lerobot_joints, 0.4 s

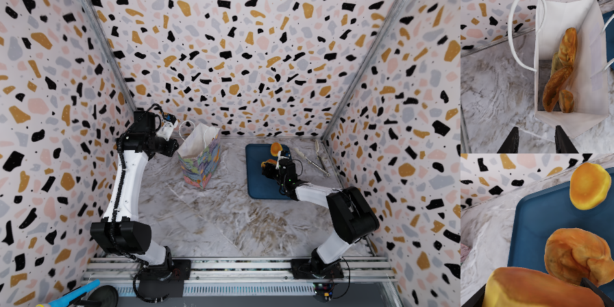R joints 20 97 46 20 5 30, 437 -159 109, 84 22 -50, 0 -92 -40, 76. L joints 2 88 101 -63 15 20, 391 280 318, 64 -23 -73, -38 -93 -4, 34. Camera -133 64 896, 64 -2 -77, -1 -100 2
{"right_j1.pos": 20.3, "right_j2.pos": 96.8, "right_j3.pos": 46.1, "right_j4.pos": 20.1, "right_j5.pos": 4.9, "right_j6.pos": 30.4, "right_grip.pos": 77, "left_j1.pos": 2.3, "left_j2.pos": 88.1, "left_j3.pos": 101.5, "left_j4.pos": -62.8, "left_j5.pos": 14.5, "left_j6.pos": 20.0, "left_grip.pos": 34}

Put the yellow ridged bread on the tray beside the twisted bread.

{"right_j1.pos": 12.8, "right_j2.pos": 96.9, "right_j3.pos": 59.1, "right_j4.pos": 0.9, "right_j5.pos": -3.3, "right_j6.pos": 47.6, "right_grip.pos": 70, "left_j1.pos": 2.3, "left_j2.pos": 88.1, "left_j3.pos": 101.5, "left_j4.pos": -62.8, "left_j5.pos": 14.5, "left_j6.pos": 20.0, "left_grip.pos": 35}
